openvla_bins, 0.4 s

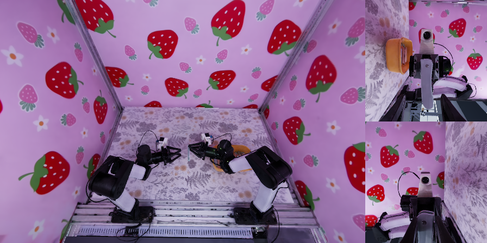R 45 144 823, -96 -21 19, 1 64 77, 21. L -22 170 805, 97 -18 19, 2 -65 -76, 45. Camera 895, 0 -63 -78

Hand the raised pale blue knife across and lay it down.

128 128 128 128 128 128 0 127 128 128 127 128 127 124
